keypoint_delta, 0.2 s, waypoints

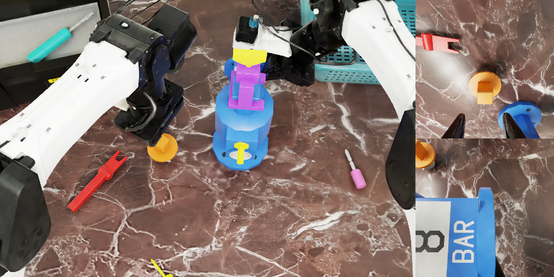R 89 760 462, -56 83 3, 9 2 100, 9. L -96 757 353, 1 100 0, 50 -1 87, 43. Camera 857, -1 91 41, 100 1 0

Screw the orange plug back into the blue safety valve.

R503500501502501510501501492 L502531502503499503498499496
